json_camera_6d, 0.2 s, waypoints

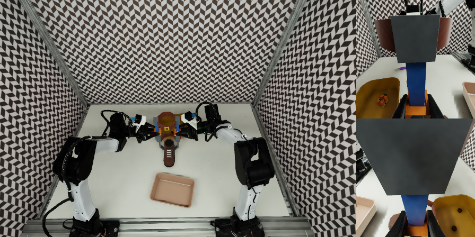R 1 61 854, -97 16 19, -1 -78 63, 24. L -101 61 849, 100 0 -1, 0 80 -60, 25. Camera 892, -1 -63 -77
{"right": {"position": [0.001, 0.061, 0.854], "rotation": [-0.245, -0.607, -0.756, -0.008, -0.778, 0.628], "gripper": 0.024}, "left": {"position": [-0.101, 0.061, 0.849], "rotation": [-0.008, -0.596, -0.803, -0.004, 0.803, -0.596], "gripper": 0.025}}

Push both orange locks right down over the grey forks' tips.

{"right": {"position": [0.002, 0.067, 0.860], "rotation": [-0.253, -0.602, -0.758, 0.001, -0.783, 0.622], "gripper": 0.045}, "left": {"position": [-0.099, 0.067, 0.857], "rotation": [0.002, -0.618, -0.786, 0.015, 0.786, -0.618], "gripper": 0.045}}
